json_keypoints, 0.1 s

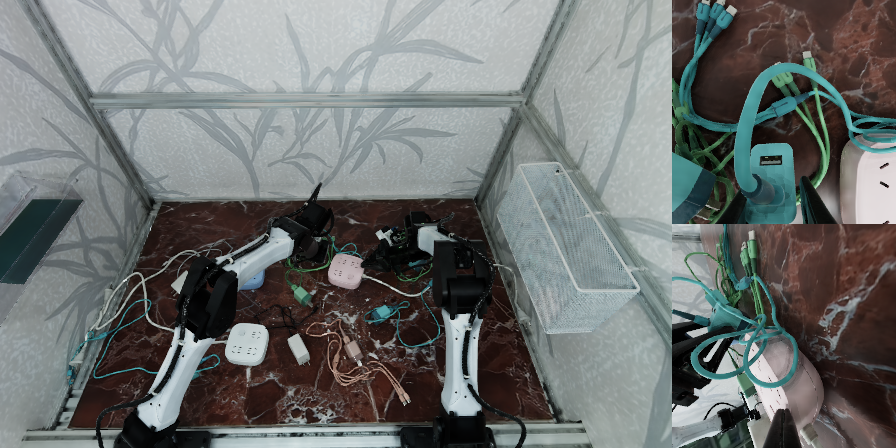R 453 -157 40, 5 85 -53, -11 -52 -85, 0. L 489 -7 47, 42 -12 -90, -29 -96 -1, 31. Camera -113 -64 902, 64 -1 -77, -1 -100 0
{"right": {"points": [446.8, -259.1, 103.0, 453.6, -152.0, 48.2, 451.5, -162.4, 31.3]}, "left": {"points": [438.6, 7.1, 154.5, 481.9, -31.8, 46.5, 497.0, 17.3, 47.0]}}

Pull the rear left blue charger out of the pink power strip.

{"right": {"points": [447.2, -262.2, 116.5, 454.9, -155.7, 60.8, 453.0, -166.3, 44.0]}, "left": {"points": [438.0, 9.6, 151.3, 474.9, -39.1, 42.1, 496.8, 28.1, 42.4]}}
